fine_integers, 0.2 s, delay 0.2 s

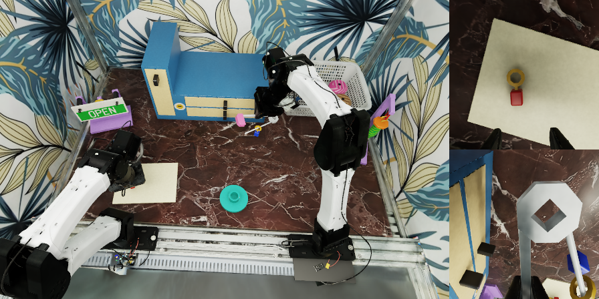R 395 -98 152, 7 32 -95, -95 -27 -16, 7. L 160 303 83, 27 14 -95, 39 -92 -3, 40. Camera -173 6 848, 52 0 -86, 4 -100 2
39450,-9829,15170,-22827,16796,1909,658,16004,30291,8344,-29605,-5933,-4598,3950

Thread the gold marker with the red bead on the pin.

39456,-9825,15182,-22814,16806,1909,0,14940,31003,8012,-30016,-6342,-4009,3980
